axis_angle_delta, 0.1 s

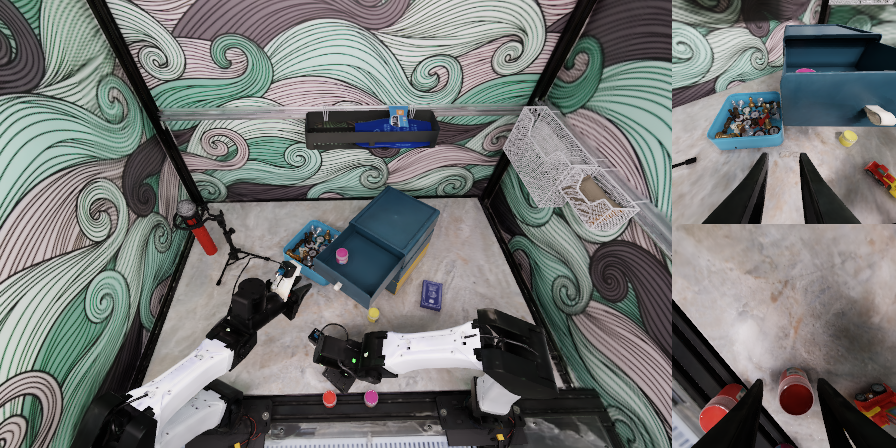R 103 39 34, 22 29 -93, 79 -61 -1, 56. L 279 127 158, 72 -61 -34, -65 -76 -1, 32. Camera -130 38 871, 65 0 -76, -2 -100 -1

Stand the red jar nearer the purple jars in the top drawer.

right position: -0.1 -0.8 -1.5; rotation: -0.94 0.26 0.20 2.2; gripper: 5.6
left position: 0.0 0.0 0.0; rotation: -0.38 -0.92 0.05 0.1; gripper: 3.2
